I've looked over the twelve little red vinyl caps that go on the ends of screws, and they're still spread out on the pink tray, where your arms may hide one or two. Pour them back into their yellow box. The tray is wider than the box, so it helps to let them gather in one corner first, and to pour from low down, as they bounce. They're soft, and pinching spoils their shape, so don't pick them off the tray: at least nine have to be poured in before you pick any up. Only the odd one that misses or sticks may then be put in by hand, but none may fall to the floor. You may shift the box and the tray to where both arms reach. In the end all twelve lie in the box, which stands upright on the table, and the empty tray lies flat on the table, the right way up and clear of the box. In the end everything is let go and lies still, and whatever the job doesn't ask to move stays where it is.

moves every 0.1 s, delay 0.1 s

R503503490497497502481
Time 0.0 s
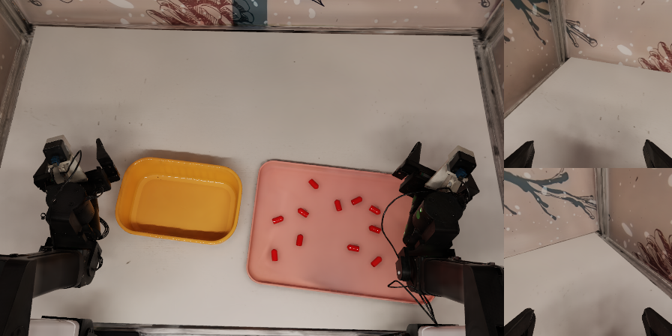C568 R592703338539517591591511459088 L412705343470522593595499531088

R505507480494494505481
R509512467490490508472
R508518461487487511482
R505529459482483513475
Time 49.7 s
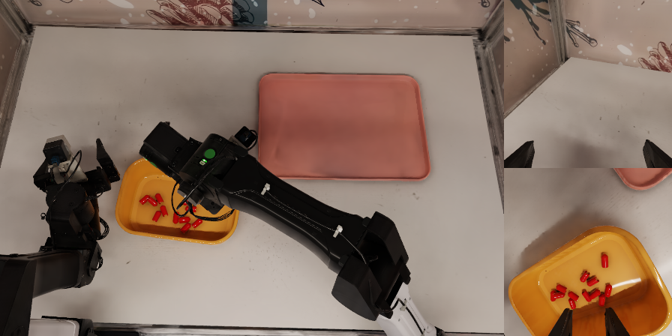C568 R479702323492595531574526438025 L412706343470522593595499531088

R500503501
R500503500
R500503500
R500502500
done
